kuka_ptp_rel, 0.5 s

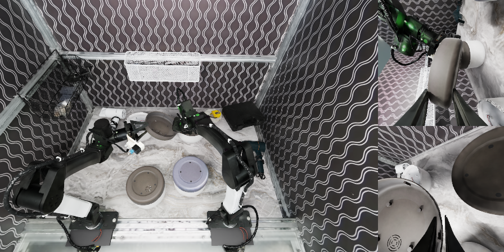R joints 29 101 86 -38 -8 37, 400 -58 176, 45 41 -80, 3 -90 -44, 14. L joints -13 84 41 38 51 99, 352 88 241, 44 -89 -7, 4 10 -99, 42. Camera -153 -94 885, 62 -3 -78, -1 -100 3

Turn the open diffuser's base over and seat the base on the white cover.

R: PTP_REL {A1 -1.89, A2 -0.69, A3 4.71, A4 -5.52, A5 -1.18, A6 -1.51}
R: GRIP(33.7)
L: GRIP(26.7)
